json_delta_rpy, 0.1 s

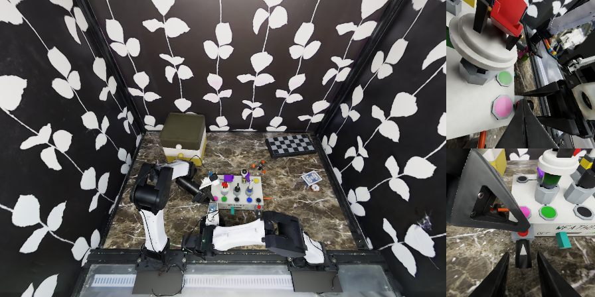R 166 97 62, 82 -4 -56, -4 -100 0, 43. L 212 100 93, -43 -79 -42, -77 8 64, 0. Camera -118 68 886, 63 -1 -77, 0 -100 1

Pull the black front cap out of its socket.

{"right": {"position": {"x": -0.2, "y": -0.4, "z": -0.1}}}
